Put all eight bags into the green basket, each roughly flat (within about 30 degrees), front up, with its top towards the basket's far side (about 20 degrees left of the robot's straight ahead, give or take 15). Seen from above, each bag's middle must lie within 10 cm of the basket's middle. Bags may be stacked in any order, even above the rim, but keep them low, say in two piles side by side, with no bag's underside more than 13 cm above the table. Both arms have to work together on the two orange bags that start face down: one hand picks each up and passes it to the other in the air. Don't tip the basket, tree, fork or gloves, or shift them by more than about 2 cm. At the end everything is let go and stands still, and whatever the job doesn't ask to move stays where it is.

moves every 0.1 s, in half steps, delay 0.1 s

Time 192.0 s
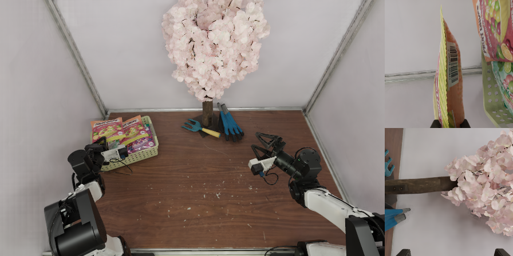C549 R558660376434501575503400504069 L410673390499516599500599484015

hold
hold
L505512502501498497490
L513522502
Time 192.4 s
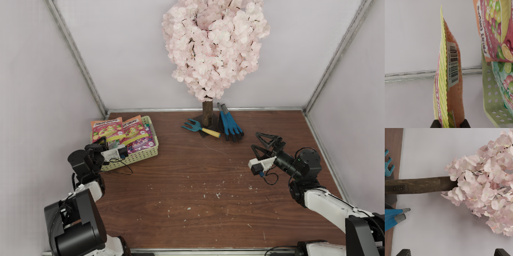C549 R558660376434501575503400504069 L410673390499515599501599485015

L517540506501496493490
L518556515502496492490
L513554516502496495490
L503544514504494498490
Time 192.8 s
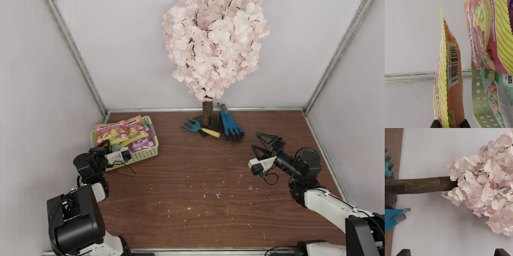C549 R558660376434501575503400504069 L413682391499517598506598483015

L498516508505494502520
L498500508506496503520
L500500500494498501514
L500514491478498501500
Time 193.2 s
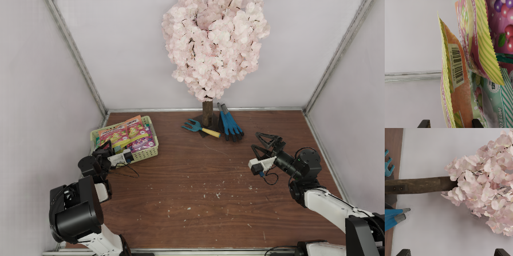C549 R558660376434501575503400504069 L412684391498515599506599485034

L502524483461498499500
L499524478451498502500
L497532474444498501500
L499550469436498501500
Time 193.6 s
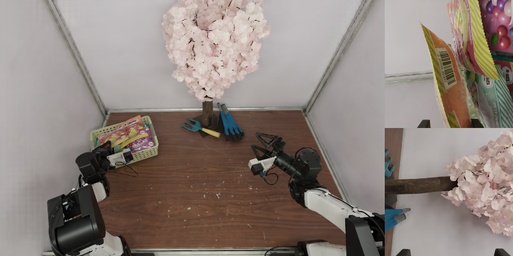C549 R558660376434501575503400504069 L412682389498528596506596472034

L502556467440498499500
L504552466449498498500
L504506457465498499500
L503460452476500502500
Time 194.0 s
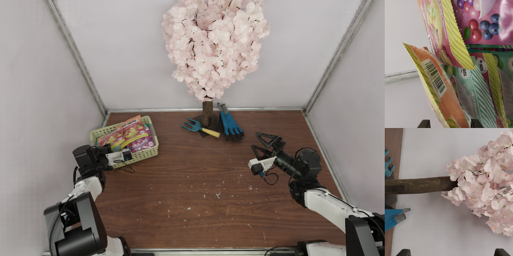C549 R558660376434501575503400504069 L412687386498548588508587452034

L509414438486500503500
L513394424490502503500
L526416401486502499515
L541444388479504495515
